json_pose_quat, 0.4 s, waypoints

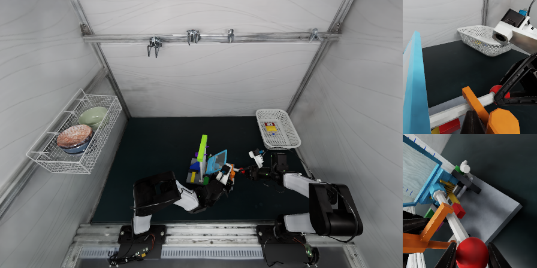R 265 -165 92, 33 84 -43, 50 -55 -67, 31. L 247 -92 118, 80 -58 -18, -59 -81 0, 0. Camera -134 37 862, 65 1 -76, 0 -100 -1
{"right": {"position": [0.265, -0.165, 0.092], "rotation": [0.453, -0.833, -0.149, -0.280], "gripper": 0.031}, "left": {"position": [0.247, -0.092, 0.118], "rotation": [0.198, 0.730, -0.237, 0.609], "gripper": 0.000}}

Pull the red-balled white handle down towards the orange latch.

{"right": {"position": [0.264, -0.163, 0.107], "rotation": [0.404, -0.859, -0.163, -0.267], "gripper": 0.025}, "left": {"position": [0.247, -0.092, 0.117]}}
